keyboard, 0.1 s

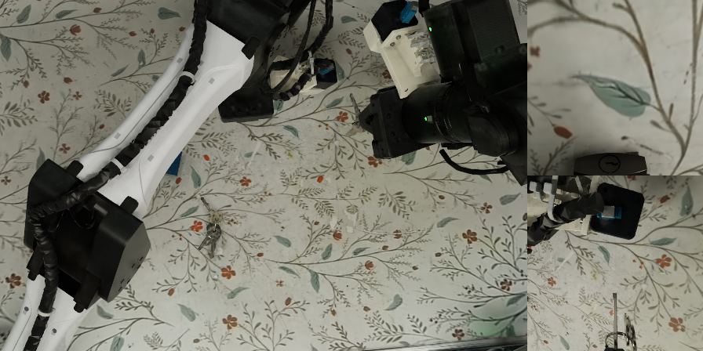R 141 621 169, -42 89 19, 88 34 34, 1. L -6 745 229, -1 100 -1, 12 -1 -99, 32. Camera 760, 3 99 16, 100 -3 0

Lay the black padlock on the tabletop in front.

R> x1 L> a1 r3 s1 x32
